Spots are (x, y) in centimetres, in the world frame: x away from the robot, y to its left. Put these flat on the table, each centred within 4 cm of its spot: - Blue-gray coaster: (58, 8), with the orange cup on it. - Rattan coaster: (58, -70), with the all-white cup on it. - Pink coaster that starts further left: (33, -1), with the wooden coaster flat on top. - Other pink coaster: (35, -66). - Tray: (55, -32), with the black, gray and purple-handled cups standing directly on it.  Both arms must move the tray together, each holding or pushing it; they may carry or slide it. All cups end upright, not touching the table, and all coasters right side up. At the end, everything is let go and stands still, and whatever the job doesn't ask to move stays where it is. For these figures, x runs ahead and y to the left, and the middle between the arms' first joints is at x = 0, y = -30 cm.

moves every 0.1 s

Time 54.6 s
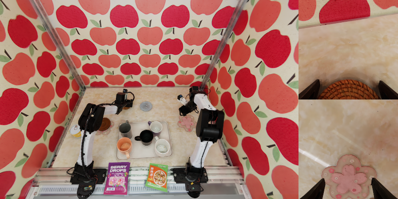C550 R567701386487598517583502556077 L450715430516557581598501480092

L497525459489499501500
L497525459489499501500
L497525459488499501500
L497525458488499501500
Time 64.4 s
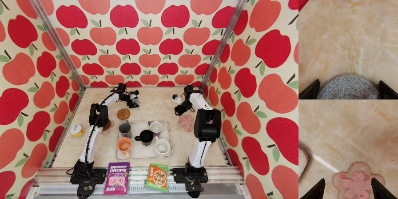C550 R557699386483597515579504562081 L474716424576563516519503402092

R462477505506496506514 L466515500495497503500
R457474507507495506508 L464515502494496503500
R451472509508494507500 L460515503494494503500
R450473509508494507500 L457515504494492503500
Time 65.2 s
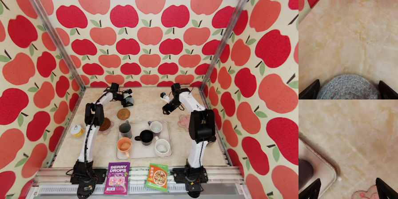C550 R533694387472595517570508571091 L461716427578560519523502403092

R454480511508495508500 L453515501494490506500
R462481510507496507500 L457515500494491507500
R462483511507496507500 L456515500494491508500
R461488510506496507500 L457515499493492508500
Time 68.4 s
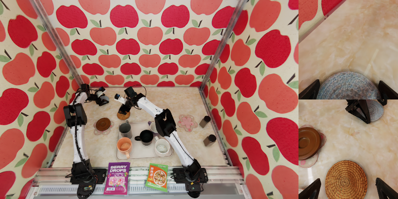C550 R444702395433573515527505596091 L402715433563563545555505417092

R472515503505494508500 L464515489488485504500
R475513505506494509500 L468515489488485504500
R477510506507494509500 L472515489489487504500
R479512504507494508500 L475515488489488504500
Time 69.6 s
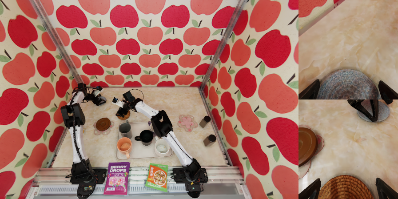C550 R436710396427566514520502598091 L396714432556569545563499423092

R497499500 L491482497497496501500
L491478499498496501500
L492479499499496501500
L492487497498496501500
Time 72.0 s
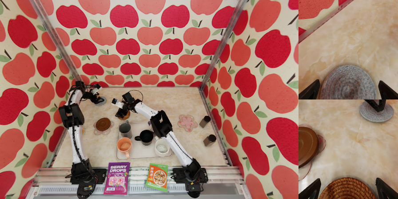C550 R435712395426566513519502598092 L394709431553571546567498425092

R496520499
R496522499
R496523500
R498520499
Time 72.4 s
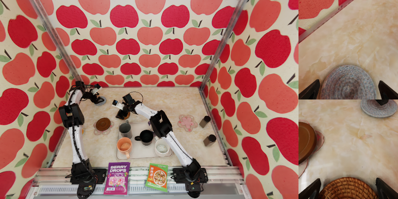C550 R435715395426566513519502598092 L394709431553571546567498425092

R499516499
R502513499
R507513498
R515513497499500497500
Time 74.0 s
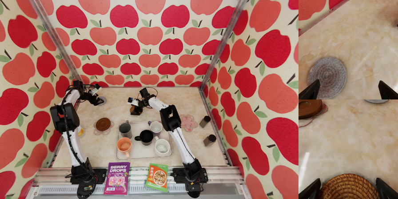C550 R463715403423563499497499600092 L400695416550574545570496428083

R532518506496496497500 L516471471500495503460
R533518507496497497500 L516474469500495502462
R524518502496497497500 L510482481500496502483
R523519502496498497500 L511487480500496502491
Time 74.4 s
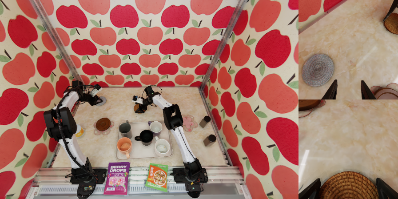C550 R471715407423563498496498600092 L405687406547575547572498431037

R523519502495498497500 L512490477499496502500
R527519505495499497500 L517490466497496502500
R524520504495500497500 L512488479500497502500
R526520504495502497500 L512488479501496502500
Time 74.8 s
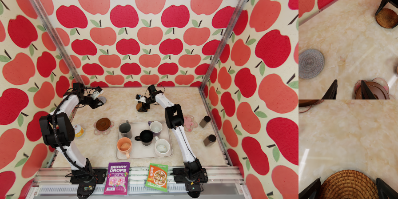C550 R477715410422563498496498600092 L410684396545576546574497433037

R526520504495503497500 L512493475500495502500
R529521506495504497500 L516496465497495502500
R524521504495503496500 L512493477499496501500
R526521504495504496500 L511493479500496502500
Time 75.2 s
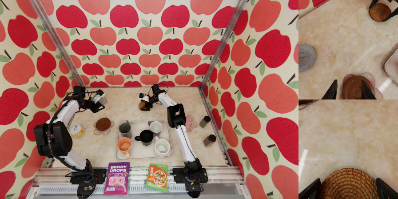C550 R483714414421562500499498600092 L415682386543577547576498435037

R527521505495505496500 L512498474499495502500
R531522507495506496500 L517501465497495502500
R527522505495505495500 L512498477499496501500
R530522507496506494500 L510497478499496501500
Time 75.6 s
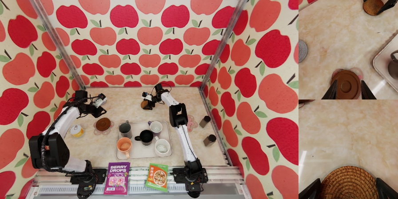C550 R488714416420560503503499600092 L421681376541578547577498436037

R532522507496507494500 L511502474498495502500
R535522508495507494500 L516506465497495502500
R530522506495506493500 L512502476498496502500
R533522507495507493500 L509501478499494502500
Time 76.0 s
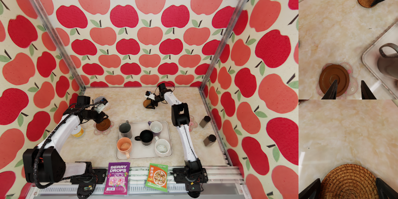C550 R494714419420559506507499600092 L426681366539579547578499438037

R534522507495507493500 L510505474497494502500
R536522507495508493500 L515509464496494502500
R530522505495507493500 L510505475497495502500
R531522505495507493500 L508506476497493502500
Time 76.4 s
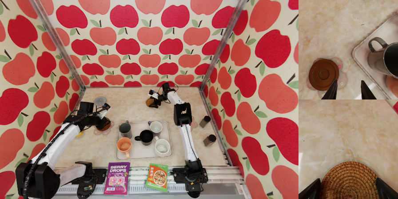C550 R501714422420559510511499599092 L431681357537580547579499439037

R533522505495507493500 L509509473496493502500
R536522506495508493500 L514512463495493502500
R532522504495507493500 L508507474497494502500
R534522503495507494500 L507508475496492502500
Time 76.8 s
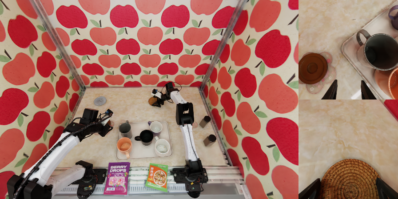C550 R508715426421560515516497599092 L437683346536581547581499441037

R534522502493508494500 L508511473496491503500
R535522501492508495500 L512513466495492504500
R542521503492510495500 L511511463496491504500
R547521503491511495500 L508511465496489504500
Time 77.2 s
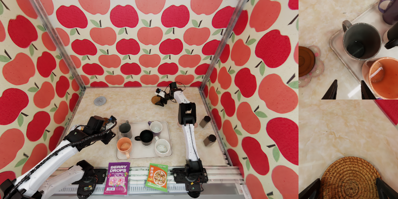C550 R517715429423560520522494597092 L444685334535582545581499441037

R539521500491509495500 L502511475496489504500
R541520499490510496500 L500511479496488504500
R543520499490510496500 L500510481497487504500
R548520499490512497500 L502509480498490504500
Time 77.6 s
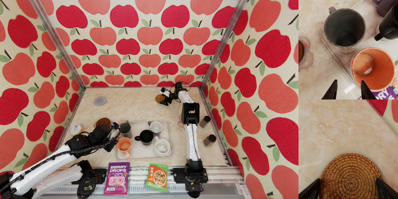C550 R528715432425560526528494596092 L448687325532584544582498443037

R553521499490513497500 L499507484499490504500
R555521498490513497500 L494505495500490504500
R553521496489513497500 L492504501501491504500
R552521494489513497500 L492503504501493504500
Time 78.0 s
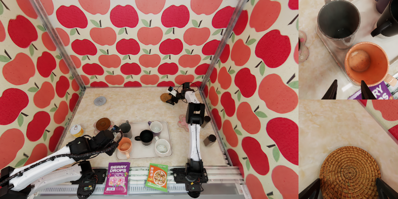C550 R543715435428560534538493592092 L449688322530584545585498448037

R551521493489512498500 L493503503501495504500
R551521491488512498500 L494503503500496504500
R551521490488513499500 L494503503501497504500
R550519490490512500500 L495502502501498503500
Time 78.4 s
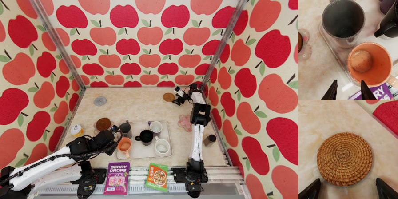C550 R558716435432562540548497587092 L447688322527584546587499450037

R548518492492511499500 L497501502
R543518491493511499500
R539517491493511499500
R531517492494510499500
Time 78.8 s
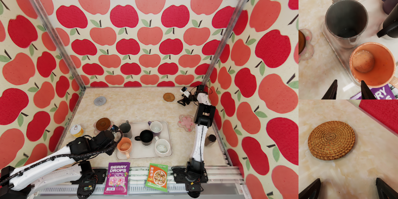C550 R570716434434560545556500583092 L447688322526584547587501451037

R530516493494510497500
R524516493493509496500
R519516494493507496500
R514510495493506496500
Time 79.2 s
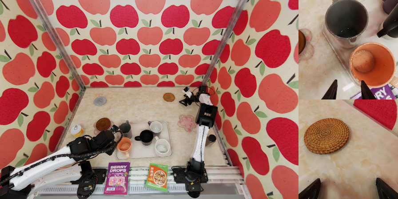C550 R573716434435560548559500581092 L447688323526584547587501451037

R511503495493505496500
R510497496493505496500
R510492496493505496500
R509489497494505496500
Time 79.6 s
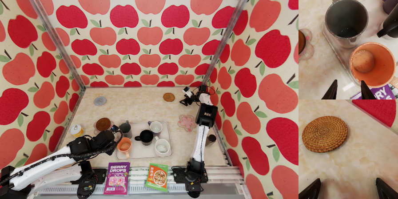C550 R575716434438563547560500580092 L447688323526584547587501451037

R506486497495504498500
R505485498496503499500
R504482499497503499500
R503480500
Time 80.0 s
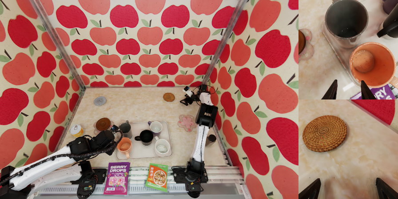C550 R575715433439565546562502579092 L447688323526584547587501451037

R503480500
R502479501
R502479502
R502483501
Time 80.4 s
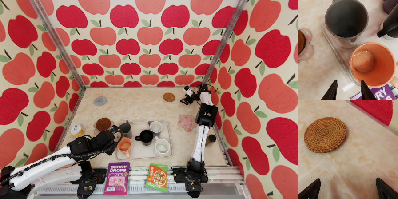C550 R575713434440565546562502578092 L447688322526585547587501451037

R502486500
R502486500
R502486501
R502487502
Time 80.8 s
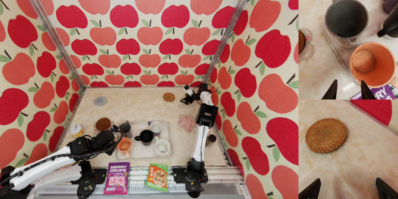C550 R575712433440566546563503578092 L447688322526585547587501451037

R501490501
R501496500
hold
R500504499
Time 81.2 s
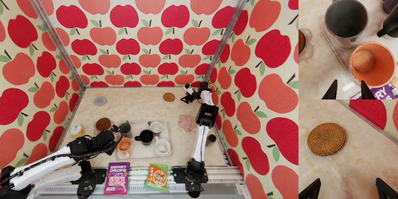C550 R576708434441565547563501578092 L447688322526585547587501451037

R500505499
R500505499
R500505499
R500505499
R500505499
R500505499
R500505499
R494497502 L503506503
R488489504 L505512507
R478479508500502500500 L507517510
R471469512 L510518513
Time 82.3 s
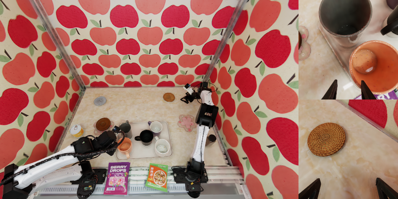C550 R574708434441566546565504576092 L447693323524586545587501451037

R470466513 L510512513502501498500
R465463517504502499500 L510510512502501497500
R465463518503503499500 L509510512
R463464519503504499500 L508513511
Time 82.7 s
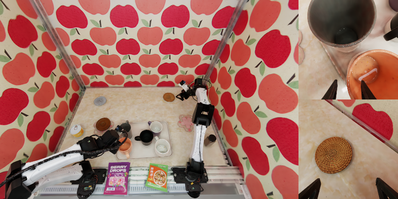C550 R565703437442567546565505576092 L450697326525585546587500451037

R471469517504503499500 L505510508
R469482516503503500500 L503509506
R467492517502504500500 L502508505
R462494521503504500500 L501511505
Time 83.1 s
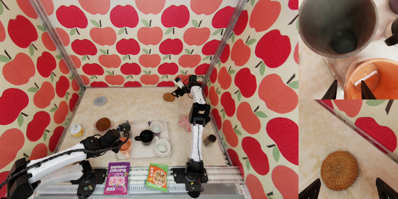C550 R554698441443567548567505574092 L452700329527585546587499451037

R460503523504504499500 L499509503
R460514524504504499500 L498506502
R470522520503504500500 L496504500
R479534517501504500500 L496504499499501503500
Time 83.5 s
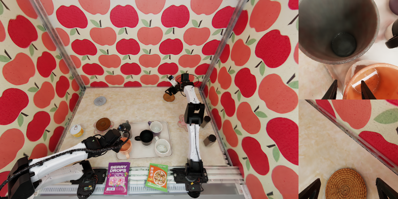C550 R541697445444566551569502573092 L453701330528584547587499451037

R483544515500504500500 L496504499499501503500
R487544514500504500500 L496504499499500503463
R489540512500503499500 L496503499499500503463
R489528510 L496503498499500502484
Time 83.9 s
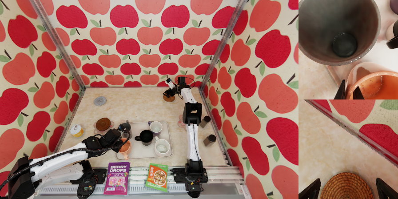C550 R539707447447567552572503570092 L453701330527584547587500451013

R490518508 L497503497499500502488
R493512507 L497503497498500502488
R495512506 L497503498498500502488
R495512505 L497495498
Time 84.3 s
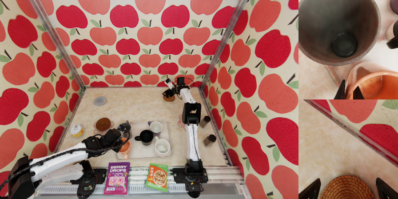C550 R538708448447567553572502570092 L453701330527584547587500451013

R495512505 L498485498
R495511504 L498479498
R496508503 L500474500
R497501502 L506469504503500496490
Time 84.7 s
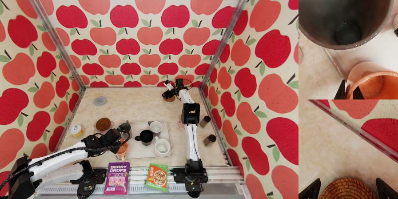C550 R537712448447567552572503570092 L449701327520589541587504450013

R500495503 L511466508505500493490
R501493503 L512467510507499492490
R501493502 L514466511507499491490
R501496501 L515465513508499490490
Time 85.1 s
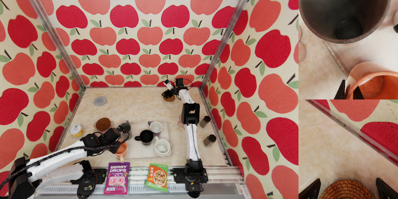C550 R536711449447566553572501570092 L448699326517591539586505450013

L516463514509499490490
L518462515509499489490
L518464515509499489490
L518467515509499488490
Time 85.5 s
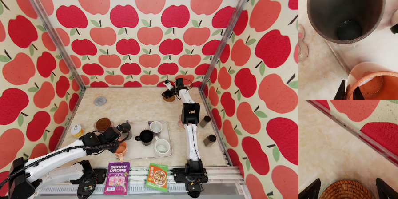C550 R536711449447566553572501570092 L447697326517591538586505450013

L518470514509499489490
L517472514509499489490
L518471515509499488490
L519471515510499488490
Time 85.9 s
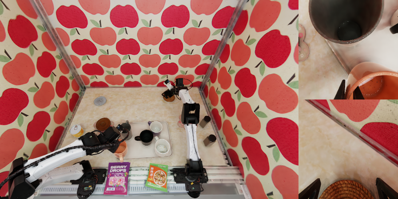C550 R536711449447566553572501570092 L448695326518590539586505450013

L518473514509499489490
L514480512508499491490
L509489509505499494490
L505496505503499497490
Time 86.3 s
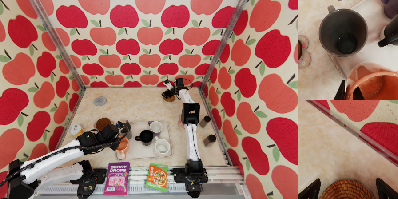C550 R536711449447566553572501570092 L451690329525586545587501450013

L503499502
L501500501
hold
hold
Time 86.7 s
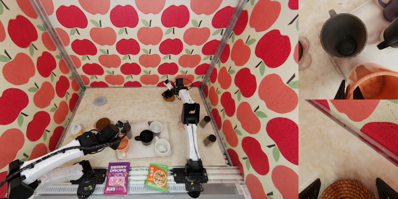C550 R536711449447566553572502570092 L452689330525585546587501451013

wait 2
R498506499 L490501496499499500490
R497512498 L482501492499497500490
R498517498 L468502488499495501490
R498521498 L455507485497493503490
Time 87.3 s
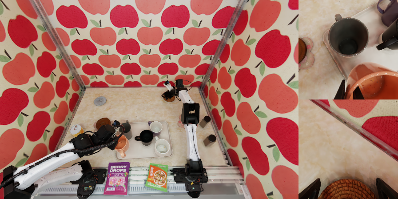C550 R536715448447567552572502570092 L448686329528582550589498454013

R498514500 L457513485495494505490
R498512501 L457514491494495506490
R498514500 L458514498494497506490
R499516499 L455513504494496505490
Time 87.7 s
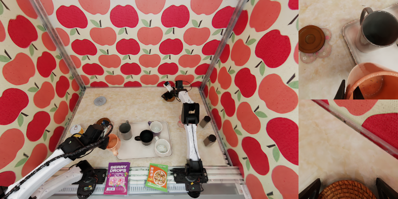C550 R536716449447566553572501570092 L435686329521582553594499465013

R499516498 L470512499494501504490
R500515496 L478511503494504503490
R500515494 L481510509494505501490
R501515493 L475508518494502500490
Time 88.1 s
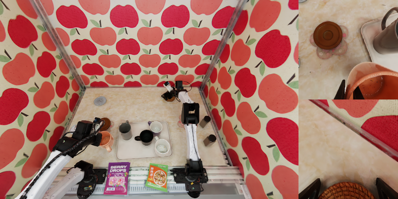C550 R536716450446564555571500570092 L421687334512584553597502476013

R502515493 L484505516496504500490
R503515491497500499500 L492499522499506498490
R505515489496500499500 L492493529502505497490
R505515488496500499500 L486490536503502496490
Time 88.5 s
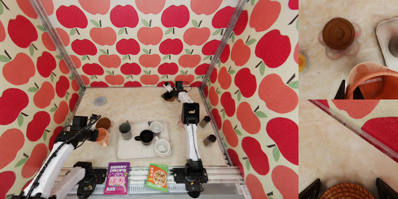C550 R536716450446563556571499570092 L413689340508587549598502480013

R504515487495500499500 L490491531503502497490
R507515485495500499500 L492492532503502497490
R510515483495499499500 L492493533502501496490
R513515481495499498500 L486493539502499496490
